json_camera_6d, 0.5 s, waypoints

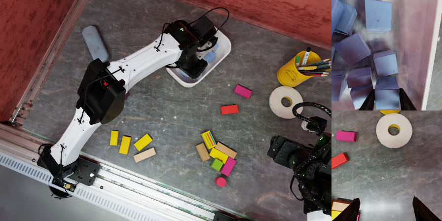R 355 101 642, 18 -27 95, 93 36 -8, 72. L 102 -139 787, 29 21 93, 69 63 -36, 32. Camera 786, 1 -22 -97
{"right": {"position": [0.355, 0.101, 0.642], "rotation": [0.323, -0.892, -0.315, 0.928, 0.363, -0.077], "gripper": 0.072}, "left": {"position": [0.102, -0.139, 0.787], "rotation": [0.659, -0.751, -0.035, 0.694, 0.626, -0.356], "gripper": 0.032}}

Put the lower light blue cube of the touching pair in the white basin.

{"right": {"position": [0.355, 0.101, 0.642], "rotation": [0.323, -0.893, -0.315, 0.928, 0.363, -0.077], "gripper": 0.072}, "left": {"position": [0.102, -0.142, 0.770], "rotation": [0.662, -0.749, -0.026, 0.696, 0.628, -0.348], "gripper": 0.042}}
